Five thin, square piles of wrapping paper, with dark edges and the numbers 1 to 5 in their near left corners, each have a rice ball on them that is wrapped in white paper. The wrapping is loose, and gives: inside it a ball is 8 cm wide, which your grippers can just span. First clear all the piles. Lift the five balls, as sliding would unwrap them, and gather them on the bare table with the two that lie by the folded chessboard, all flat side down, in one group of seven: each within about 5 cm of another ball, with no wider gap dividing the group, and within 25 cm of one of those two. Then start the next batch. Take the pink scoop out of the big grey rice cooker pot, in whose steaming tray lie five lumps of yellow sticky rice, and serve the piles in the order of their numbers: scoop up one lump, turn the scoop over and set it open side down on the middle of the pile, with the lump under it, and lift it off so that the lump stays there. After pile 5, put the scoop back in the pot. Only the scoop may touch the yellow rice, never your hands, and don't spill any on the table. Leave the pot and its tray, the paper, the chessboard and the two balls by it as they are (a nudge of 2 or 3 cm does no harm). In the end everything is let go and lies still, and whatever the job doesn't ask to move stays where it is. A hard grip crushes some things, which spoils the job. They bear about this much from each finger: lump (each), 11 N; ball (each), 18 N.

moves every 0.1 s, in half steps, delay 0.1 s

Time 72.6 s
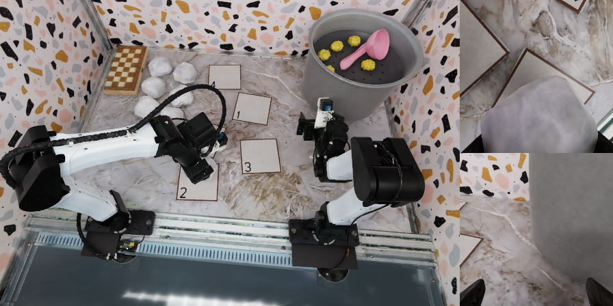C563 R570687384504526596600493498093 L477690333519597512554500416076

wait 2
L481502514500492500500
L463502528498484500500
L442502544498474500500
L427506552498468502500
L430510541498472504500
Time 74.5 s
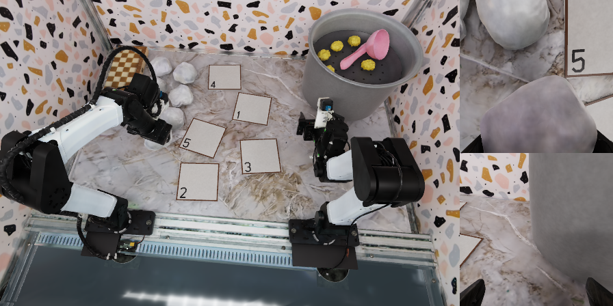C563 R570687384504526596600493498093 L440689363508597521594499466077

L442504562504470500500
L447504570506472499500
L446502578510470499500
L458500565510476499500
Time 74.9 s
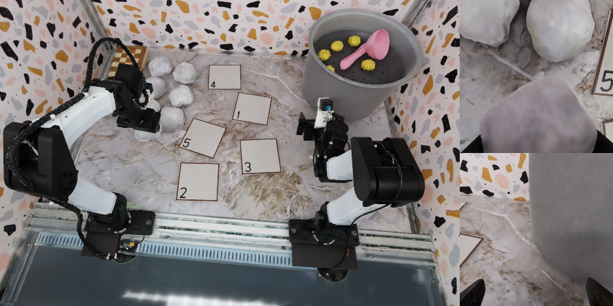C563 R570687384504526596600493498093 L431689371505597522598499481077

L463526554510480501500
L468552545508484501500
L476554537504488500500
L480568520500490502500
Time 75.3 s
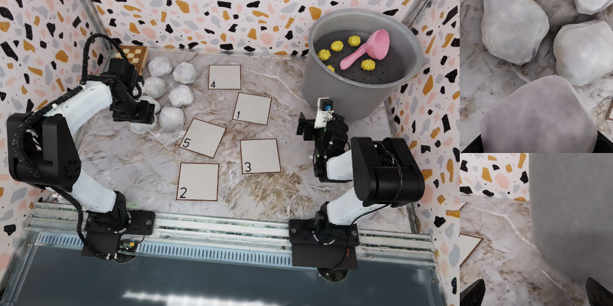C563 R570687384504526596600493498093 L425692379503596527600499491077

L489566509
L494566503
L494554503
L494546503498498500500
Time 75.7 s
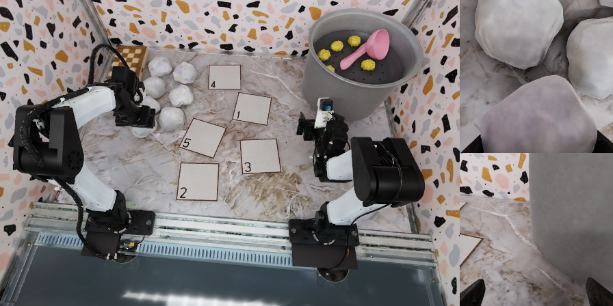C563 R570687384504526596600493498093 L424700379503597526600499493077

L494538503
L494540497496498500500
L493540491
L493538491494498503500
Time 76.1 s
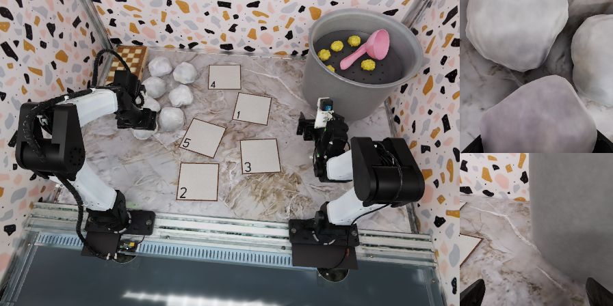C563 R570687384504526596600493498093 L424703380503597526600499493077

L495538488494498503500
L495538488494498501500
L495538486494498501500
L495534488494498501500
